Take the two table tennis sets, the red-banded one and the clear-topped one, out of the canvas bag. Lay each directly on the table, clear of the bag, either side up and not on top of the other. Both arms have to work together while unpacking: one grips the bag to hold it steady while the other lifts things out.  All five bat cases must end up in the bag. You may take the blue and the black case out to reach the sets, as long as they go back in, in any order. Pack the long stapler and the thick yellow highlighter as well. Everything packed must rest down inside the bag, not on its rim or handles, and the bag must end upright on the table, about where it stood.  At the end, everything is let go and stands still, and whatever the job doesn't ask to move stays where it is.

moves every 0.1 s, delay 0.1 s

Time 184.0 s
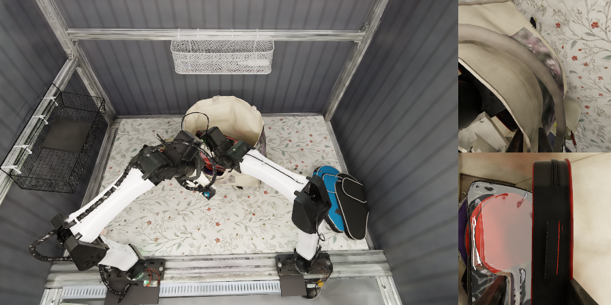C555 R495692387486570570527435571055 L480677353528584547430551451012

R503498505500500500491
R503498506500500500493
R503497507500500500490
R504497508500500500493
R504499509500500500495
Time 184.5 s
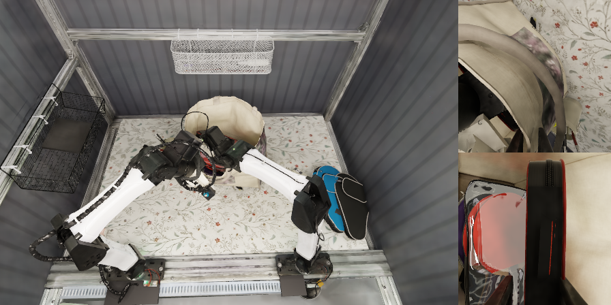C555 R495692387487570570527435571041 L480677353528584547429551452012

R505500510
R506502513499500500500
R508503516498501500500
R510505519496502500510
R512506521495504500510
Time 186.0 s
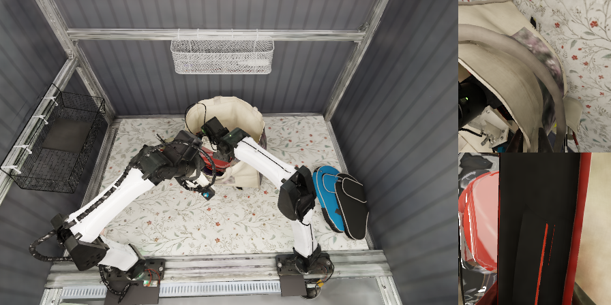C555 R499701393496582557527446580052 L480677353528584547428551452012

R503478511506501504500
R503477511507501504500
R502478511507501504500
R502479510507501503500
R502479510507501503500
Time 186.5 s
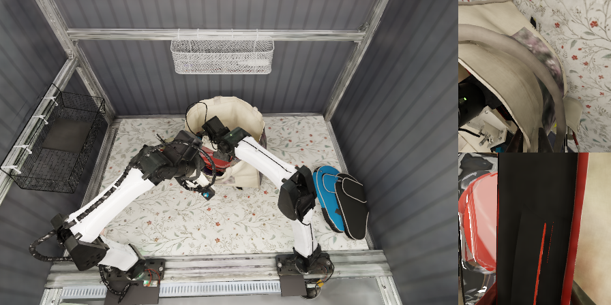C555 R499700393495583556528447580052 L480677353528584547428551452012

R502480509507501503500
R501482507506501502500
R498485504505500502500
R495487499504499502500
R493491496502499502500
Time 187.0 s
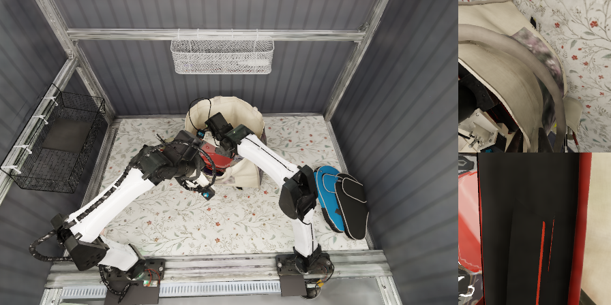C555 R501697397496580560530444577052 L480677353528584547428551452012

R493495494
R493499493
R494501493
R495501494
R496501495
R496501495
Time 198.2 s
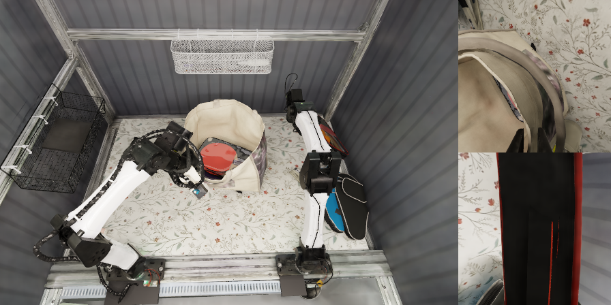C555 R599700422568566531561425526034 L480676348542587527428550452011

R528503527516507500490 L501498501
R531507531517507501490 L501498501
R526501526515506499490 L501498501
R526505525515506498490 L500498501
R524506526515506497490 L500498501
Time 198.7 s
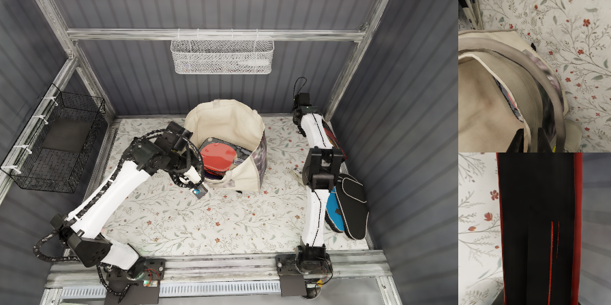C555 R607711427565570530567429519034 L480676348542587527428550452011

R522502526516505496490 L500498502
R517507524515505493490 L500498501
R513510520514504489490 L501498502
R512498518514504489490 L501498502
R508502514511503487490 L501498502
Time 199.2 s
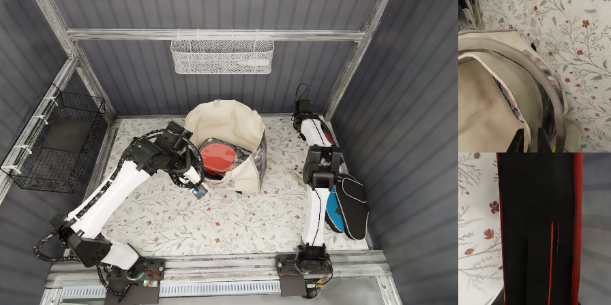C555 R610721431566567533567427512034 L480676348542587526428550452011

R504506510507502486490 L501499503
R502506508505502487490 L501499503
R501507507503501487490 L500499503
R501508507503501488490 L501499503
R501510507503501488490 L501499503
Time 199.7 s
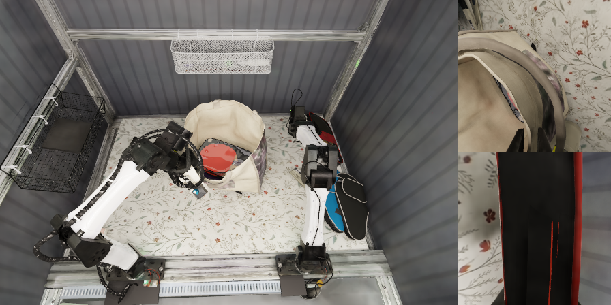C555 R610725432574557536559419507034 L480676348542587526428550452011

R502509507503501490490 L501499503
R502509506502501491490 L500499503
R501510506502501492490 L500499503
R501511506502501491490 L501499503
R500512505501501491490 L501499502
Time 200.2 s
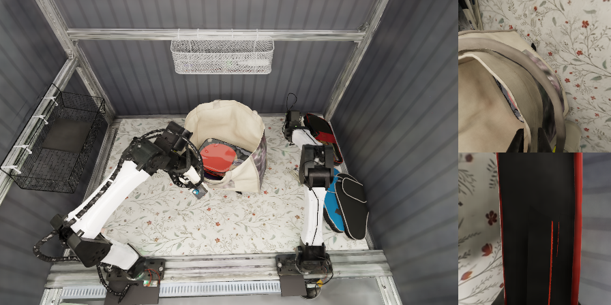C555 R609727432579549537551414505034 L480676348542587526428550452011

R500511505501500492490 L501499502
R501509504501500495490 L501499502
R502508504501500497490 L500499503
R503507504 L500499503
R503507504 L500499502
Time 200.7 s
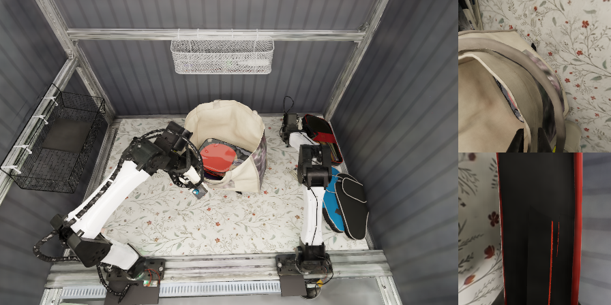C555 R608728433582544537546411505034 L480676348542587526428550452011

R502507504 L501499502
R502506504 L501499502
R501505503 L500499502
R500504502 L500499502
R499503502 L501499502
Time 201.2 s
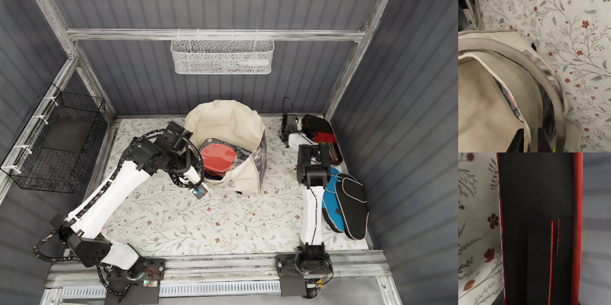C555 R608729433583541537543410504034 L480675348542587526428550452011

R499502502 L501499502
R499502502 L500499502
R499502502 L500499502
R499502502
R499502502 L501499502
R499502502
R499502501
R499502501
R499502501
R499502501
R499502501
R499504501 L500496501
R499506501 L500494501500499501491
R498505501500499506530 L499491500499500501491
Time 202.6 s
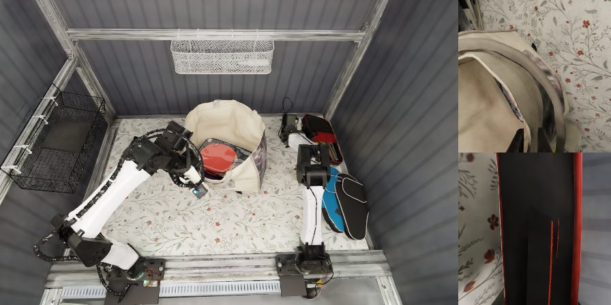C555 R608729433584541537542410504034 L481675348542587526428550452011

R497504501500499511530 L497489498498500501491
R491507500499499515540 L496488496498500501491
R492495496500503512517 L495486494
R490487496502505509516 L495487493499501501491
R487494493500504508508 L495488494
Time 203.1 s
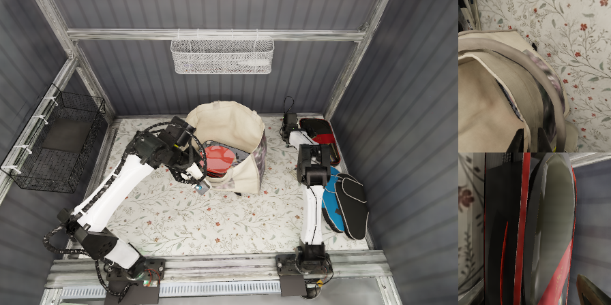C555 R605735435572557539560420507080 L481674348540589522428546448011

R485496491499504506506 L496491495
R482498491498503505500 L496493495503501500491
R479497491497502504505 L497495496503501499491
R478495492497501503500 L496497497503501499491
R482485492496501503500 L496499499
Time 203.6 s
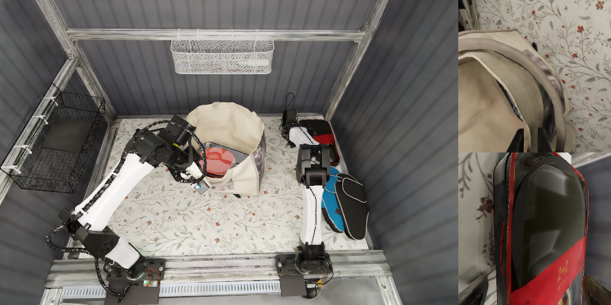C555 R599735435565566538571429503089 L481673348540589521428545447011

R486476491496501502500 L497500499
R494462491497502500500 L497502498
R500452492498503497500 L497502498
R505449493500503494500 L496502497
R507451494500503492500 L496502497
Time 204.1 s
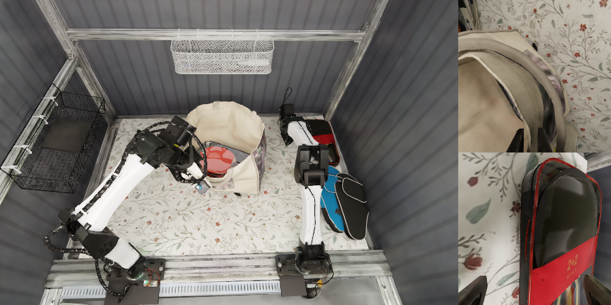C555 R592731435555575537579439506090 L481674349540589522428546448011

R509457491499502491500 L497502497
R509457493500502491500 L497503497
R510460493501502491500 L497503498
R511461494501502490500 L497503498
R511463495502503490500 L497504498
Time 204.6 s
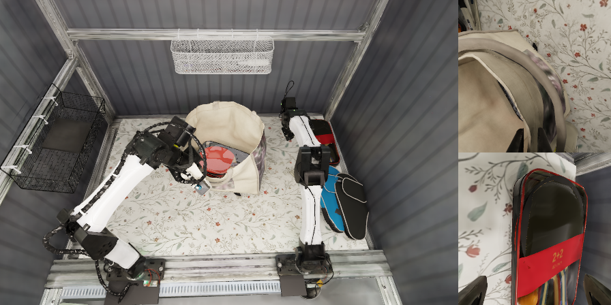C555 R592724434554577535580440508090 L481674348540589523428546448011

R511462496502503490500 L497504498
R511463496502503490500 L497504498
R512466495502503490500 L498503499
R512473494501503490500 L498503500
R512478494500503490500 L499503500
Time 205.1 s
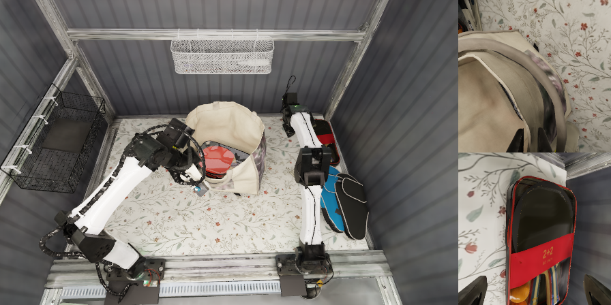C555 R592718435554576536580441507090 L481674348541588524428548450011

R511478495501502490500 L499503500
R511478497502502490500 L499502500
R511479497502502489500 L499502500
R511479497502502489500 L499502500
R512479496502503489500 L499502500
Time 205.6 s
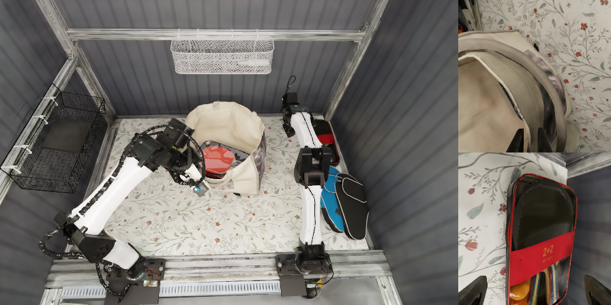C555 R592717434554577536580440507090 L481674348542588524428548450011

R511480497502503490500 L499502500
R509481497502502492500 L499502500
R507483498502502494500 L499502500
R504485499502501496500 L499502499
R502488499502501498500 L499502499
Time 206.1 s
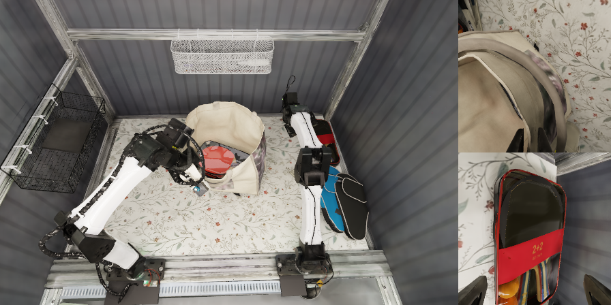C555 R595715433560572534575435507090 L481674348542588524428548450011

R500492500 L499502499
R499496500 L499502500
L499502500
L499502499
L499502499
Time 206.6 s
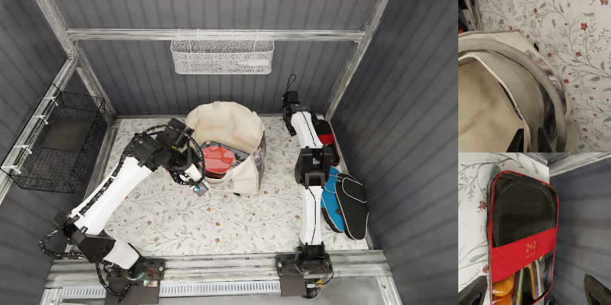C555 R595713433561571535574433505090 L481674348542588524428548450011

L499502500
R487481497503495503500 L499502499
R474462493505489505500 L499502499
R463446490506484507500 L499502499
R457438491508482508500 L499502499
R456445492507481509500 L499502499
R457457490504481508500
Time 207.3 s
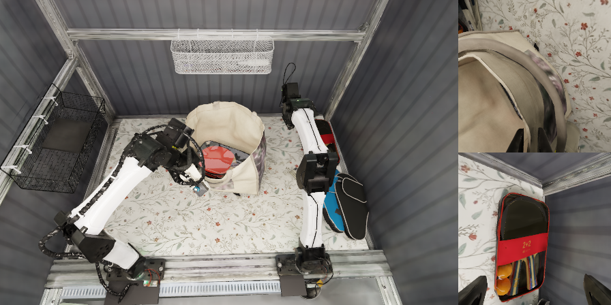C555 R585692430552569550577436508090 L481674348542588524428548450011

R456463488501480507500
R454461487502480507500
R452457486503479507500
R451454483504479507500
R449457480505479506500
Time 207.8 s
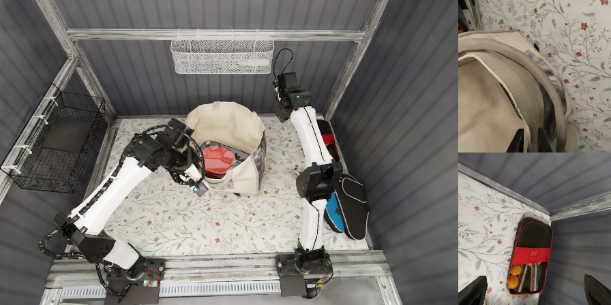C555 R568672425533568566578441521090 L481674348542588524428548450011

R446463478504479505500
R448476478502481504500
R452485481500483503500
R458493484499485502500
R460502484497486500500
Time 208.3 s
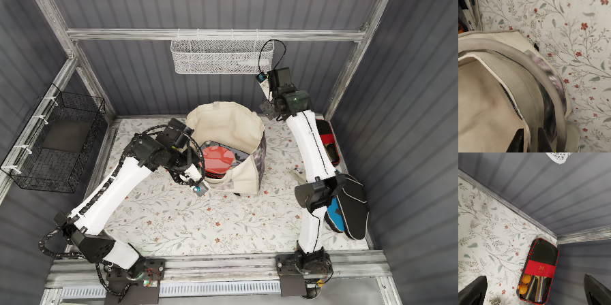C555 R548656415513564576575443534090 L481674348542588524428548450011

R459508483495486499500
R459512481494486499500
R460523481491487497500
R463532481489488496500
R465537482487489495500
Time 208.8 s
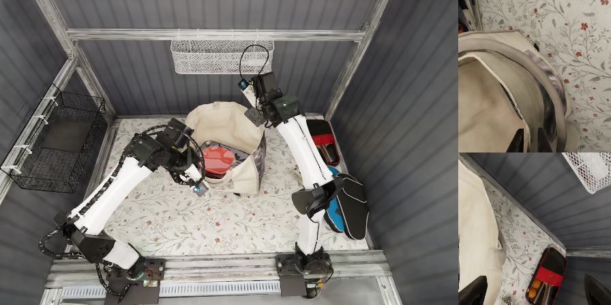C555 R533656407502566575567443548090 L481674348542588524428548450011

R468541482486490495500
R471542483486491495500
R471549484485491494500
R479540489488493496500
R480542490487494496500
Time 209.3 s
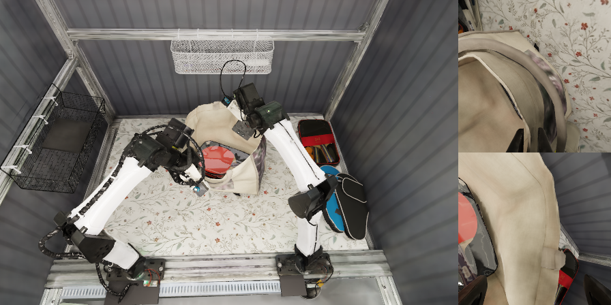C555 R521667399499574567557446562090 L481674348542588524428548450011

R479546490486495496500
R475553487483494495500
R478550490485495496500
R479556490483496495500
R480558489483497495500
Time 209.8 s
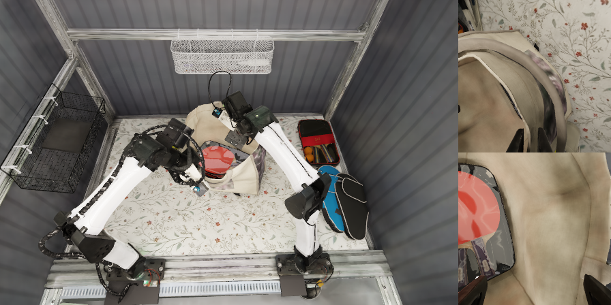C555 R515675394498581559550450570090 L481674348542588524428548450011

R479559487483497495500
R477564485481496494500
R478565483481497494500
R482557486483498495500
R484556485483498495500
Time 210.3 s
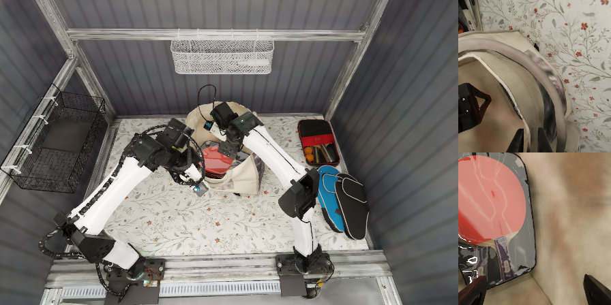C555 R508689389500588548544457579090 L481674348542588524428548450011

R486553485483498496500
R487553485483498496500
R491546487486499496500
R492543488487499496500
R493540488487500496500
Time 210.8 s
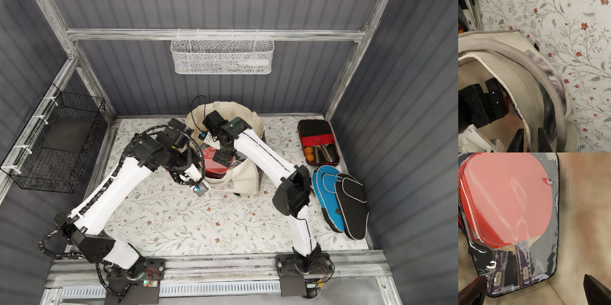C555 R503699385501592539541464584090 L481674348542588524428548450011

R492540489488500496500
R493540489488500496500
R494536490489499496500
R495534490489500496500
R496535490489500496500
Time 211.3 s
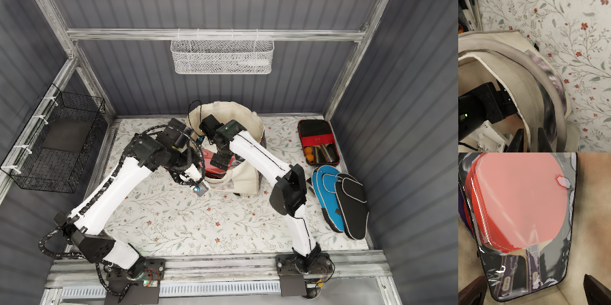C555 R501703384502594534540468586090 L481674348542588524428548450011

R496535490489500496500
R496532491490500497500
R498529491490500497500
R499528492491500497500
R499527493491500497500
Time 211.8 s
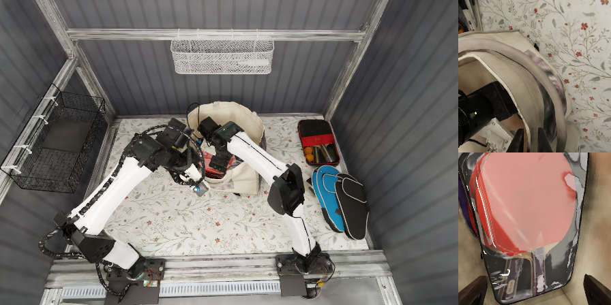C555 R500706383503595532539469587090 L481674348542588524428548450011

R500527493491500496500
R500527493491500496500
R500527493491500496500
R500521494493500497500
R500512496496500499500
R500503497
